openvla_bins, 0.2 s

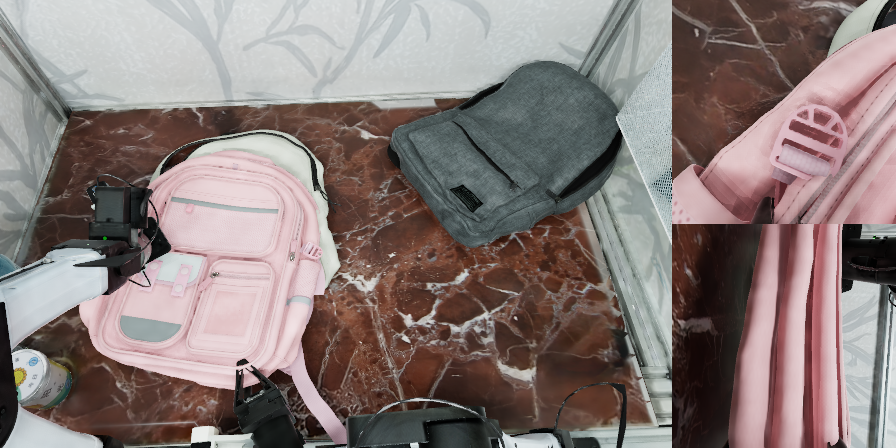R -134 227 705, -47 -69 54, -9 -58 -81, 40. L -354 33 830, -29 -7 95, 85 -48 22, 10. Camera 789, -2 -48 -87

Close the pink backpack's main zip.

128 128 128 128 128 128 2 128 127 125 104 142 123 12
